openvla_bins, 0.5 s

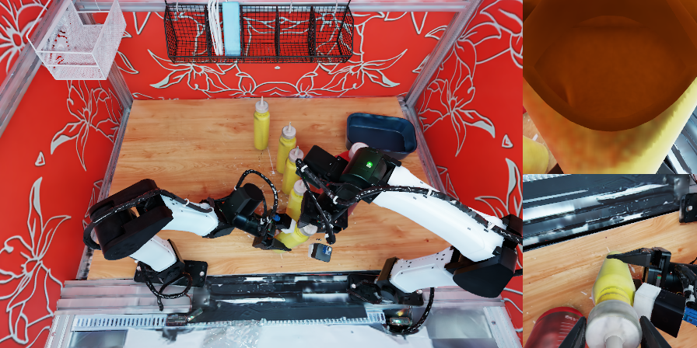R 115 123 688, -29 57 77, -94 -32 -12, 43. L 76 185 811, 86 44 24, -28 82 -50, 49. Camera 871, 1 -51 -86

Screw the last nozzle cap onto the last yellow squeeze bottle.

128 129 128 109 158 194 104 128 128 128 128 128 128 122
